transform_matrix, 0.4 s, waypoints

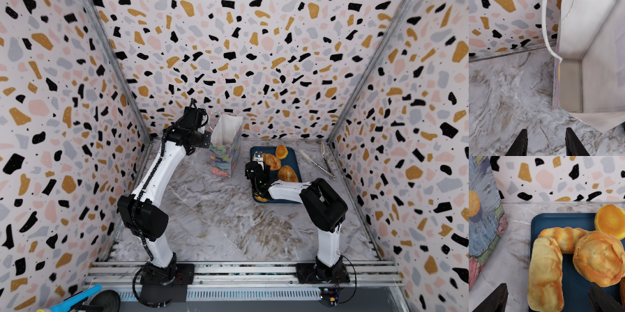R 463 -73 108, 91 -10 -41, -9 -100 4, 73. L 454 182 307, 69 -11 -71, -19 -98 -3, 34. Camera -133 64 896, 64 -2 -77, -1 -100 2
right matrix: 0.415 -0.088 0.906 0.463 0.004 -0.995 -0.098 -0.073 0.910 0.045 -0.413 0.108; gripper: 0.073
left matrix: 0.695 -0.189 0.694 0.454 -0.155 -0.981 -0.113 0.182 0.703 -0.029 -0.711 0.307; gripper: 0.034

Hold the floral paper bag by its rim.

right matrix: 0.412 -0.111 0.905 0.464 -0.002 -0.993 -0.120 -0.073 0.911 0.047 -0.409 0.110; gripper: 0.072
left matrix: 0.704 -0.229 0.673 0.465 -0.189 -0.973 -0.133 0.170 0.685 -0.033 -0.728 0.314
